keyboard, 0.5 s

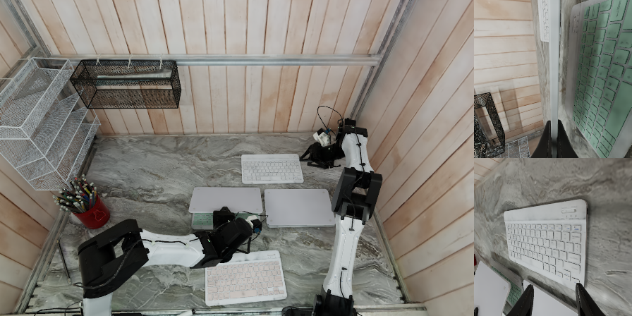R 268 826 655, -60 76 26, 78 62 0, 41. L -38 812 435, 1 41 91, -1 91 -41, 5. Camera 908, 0 78 63, 100 0 0

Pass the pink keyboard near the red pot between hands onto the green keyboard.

R> d1 f1 L> d1 f9 s1 e1 x5
